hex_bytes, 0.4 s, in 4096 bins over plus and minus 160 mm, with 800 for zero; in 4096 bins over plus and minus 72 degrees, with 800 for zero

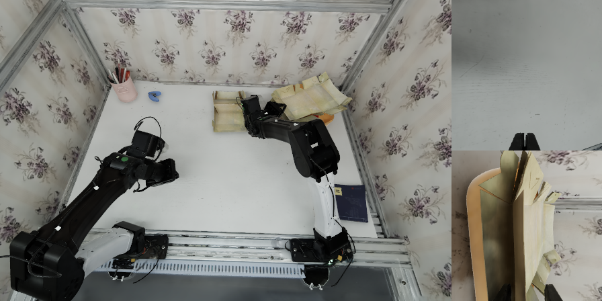R 235 734 637, 73 24 64, 23 -97 10, 25. L -163 722 332, 41 87 27, 89 -44 7, 0. Camera 832, 1 86 51, 100 -1 0

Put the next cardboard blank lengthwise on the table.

7FD8017FE8017FA7FFC52800800800800800800FFF
